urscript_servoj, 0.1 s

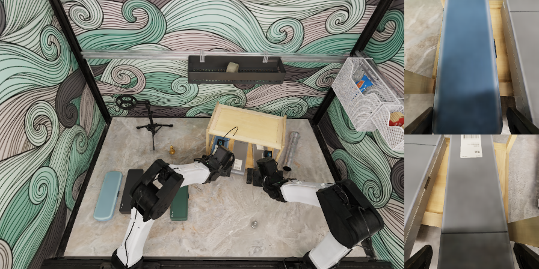R joints 23 97 40 7 19 21, 377 -202 43, 69 -6 -72, -9 -100 0, 94. L joints -43 123 79 -6 -20 -20, 430 -10 44, 67 -16 -73, -25 -97 -1, 85. Camera -121 67 899, 64 -1 -76, 0 -100 1
servoj([0.4021, 1.6902, 0.7020, 0.1267, 0.3317, 0.3711]) # right
rq_move(2) # right
servoj([-0.7418, 2.1448, 1.3715, -0.1055, -0.3427, -0.3546]) # left
rq_move(27) # left

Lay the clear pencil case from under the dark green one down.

servoj([0.4031, 1.6944, 0.6975, 0.1304, 0.3424, 0.3812]) # right
rq_move(0) # right
servoj([-0.7303, 2.1478, 1.3698, -0.0879, -0.3310, -0.3570]) # left
rq_move(26) # left
